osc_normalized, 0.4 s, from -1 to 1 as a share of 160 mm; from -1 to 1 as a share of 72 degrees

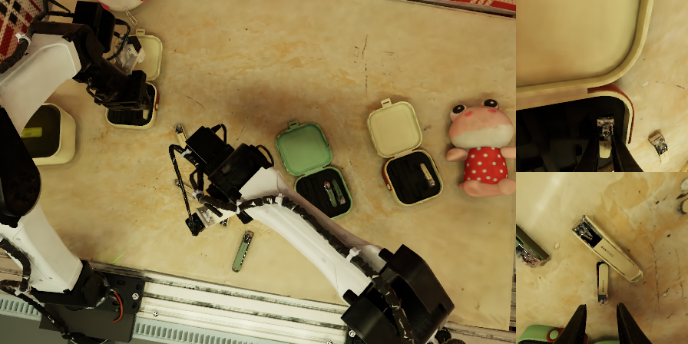R 227 33 48, -1 -1 -100, 73 68 -1, 27. L 394 288 24, 0 -27 -96, 9 -96 27, 11. Camera 153 -4 750, 18 3 -98, 16 -99 0

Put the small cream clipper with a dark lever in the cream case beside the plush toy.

[-0.007, -0.001, -0.080, -0.001, 0.001, -0.002, 0.37, 0.015, 0.002, 0.006, 0.002, 0.000, 0.000, 1.00]
